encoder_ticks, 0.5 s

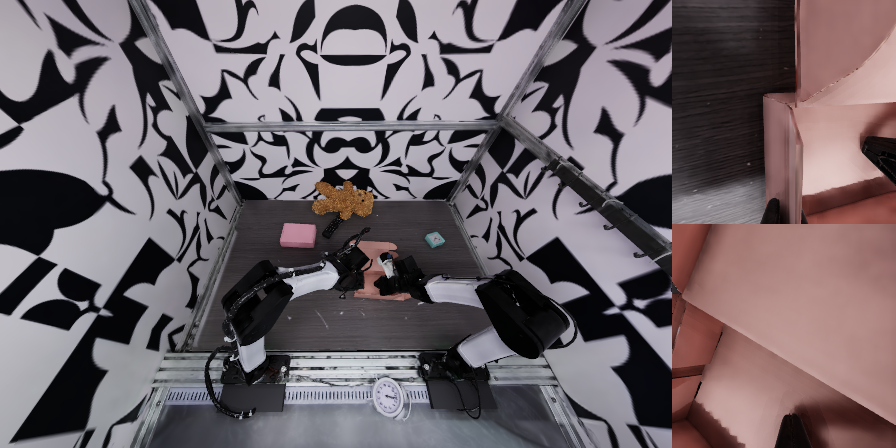R joints 28 93 31 6 -18 17, 273 -105 16, 33 52 -79, 35 -84 -41, 0. L joints -50 107 65 -24 2 -47, 263 -14 42, 21 -31 -92, -8 -95 30, 8. Camera -48 65 802, 62 -1 -78, -1 -100 0
2364,3105,2404,2118,1846,2243,0,1480,3264,2789,1773,2070,1512,8

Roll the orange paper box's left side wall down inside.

2366,3107,2402,2097,1847,2245,0,1468,3280,2797,1823,2063,1512,48
